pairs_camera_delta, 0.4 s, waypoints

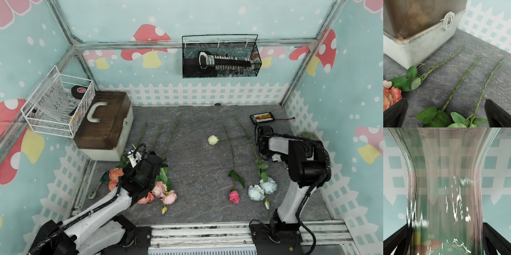R 511 105 899, 99 7 15, -4 -80 60, 88. L -225 136 830, -36 -36 86, 86 -49 16, 93. Camera 889, 1 -62 -79

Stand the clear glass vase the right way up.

R: position x=-8 y=-18 z=-27 rotation rx=+1.1 ry=-4.1 rz=+2.1 grip=-40
